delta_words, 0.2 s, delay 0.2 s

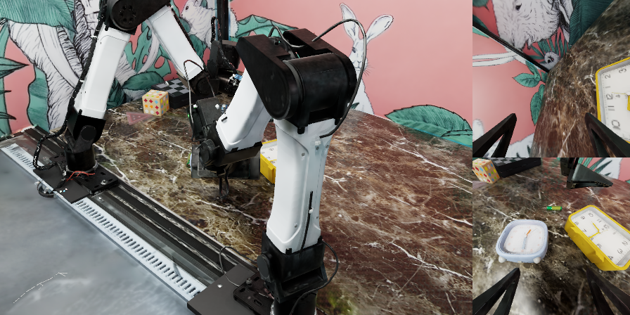R -14 518 834, 12 60 79, 99 -4 -12, 94. L 120 443 1006, 89 11 -45, -35 79 -50, 94. Camera 579, 0 51 86, 100 0 0

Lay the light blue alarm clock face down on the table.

R left 21 up 6 away 15 tipaway 3 ccw 1 tipleft 1 L right 11 down 2 near 14 tipaway 3 cw 7
